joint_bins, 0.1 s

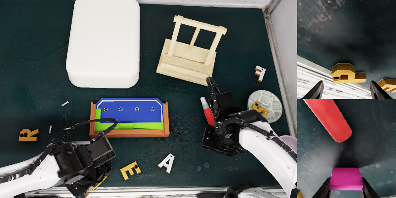R joints 14 75 36 -52 0 32, 175 -263 35, 0 0 -100, -32 -95 0, 47. L joints -61 78 36 -41 12 -106, 74 103 29, -12 -19 -97, 70 -71 5, 75. Camera -5 5 860, 38 -7 -92, -3 -100 7

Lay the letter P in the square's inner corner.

128 128 128 128 128 128 1 128 133 130 128 128 128 207
